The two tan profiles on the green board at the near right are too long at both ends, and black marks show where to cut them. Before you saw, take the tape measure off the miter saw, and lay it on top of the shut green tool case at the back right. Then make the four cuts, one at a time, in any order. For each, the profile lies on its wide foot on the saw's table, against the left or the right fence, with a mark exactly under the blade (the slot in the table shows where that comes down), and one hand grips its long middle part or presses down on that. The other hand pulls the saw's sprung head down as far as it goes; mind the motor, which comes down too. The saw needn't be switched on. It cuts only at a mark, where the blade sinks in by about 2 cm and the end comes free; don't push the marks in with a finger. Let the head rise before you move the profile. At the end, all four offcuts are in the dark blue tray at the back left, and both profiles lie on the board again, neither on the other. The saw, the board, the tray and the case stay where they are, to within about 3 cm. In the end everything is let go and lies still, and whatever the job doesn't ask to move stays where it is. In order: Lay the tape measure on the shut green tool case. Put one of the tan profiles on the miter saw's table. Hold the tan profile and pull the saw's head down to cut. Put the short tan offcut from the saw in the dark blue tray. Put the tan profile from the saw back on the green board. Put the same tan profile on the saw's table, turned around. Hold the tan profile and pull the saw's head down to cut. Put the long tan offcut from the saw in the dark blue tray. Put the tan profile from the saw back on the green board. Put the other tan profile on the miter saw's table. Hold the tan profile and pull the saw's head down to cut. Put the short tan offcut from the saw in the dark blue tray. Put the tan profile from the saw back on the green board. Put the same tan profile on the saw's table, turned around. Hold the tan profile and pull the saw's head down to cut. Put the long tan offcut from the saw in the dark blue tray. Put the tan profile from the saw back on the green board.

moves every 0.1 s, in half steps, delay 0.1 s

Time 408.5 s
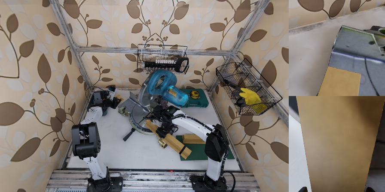C550 R537705340501600500567499574064 L454687400551551569585483450026

L431522496481486507490
L427528496477482509490
L419528500476478511490
L405532501474472512490
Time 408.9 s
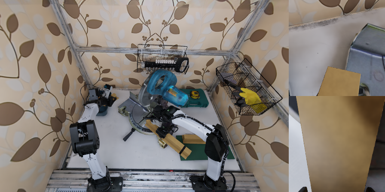C550 R537705340501600500567499574064 L444688403543557570590484458026

L402538497470468514490
L422536493474474512490
L420538491471470512490
L414538490468466513490
